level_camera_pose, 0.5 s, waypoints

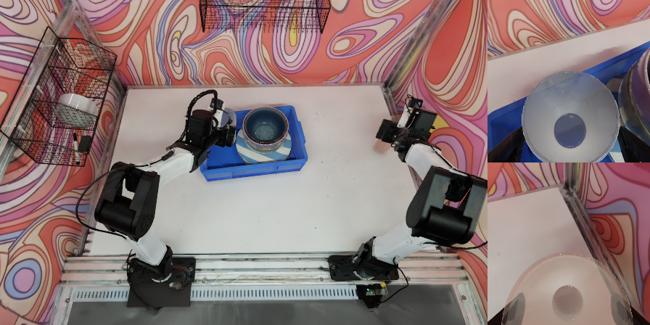R 506 771 543, 26 63 73, 94 0 -34, 78. L -85 767 564, 30 52 80, 93 0 -36, 89. Camera 896, -1 88 48, 100 1 0
R627693386526563573594500466078 L479692391530552580593500464089

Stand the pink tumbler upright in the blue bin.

R614666384520561577597499476055 L470678382526553580595500469090
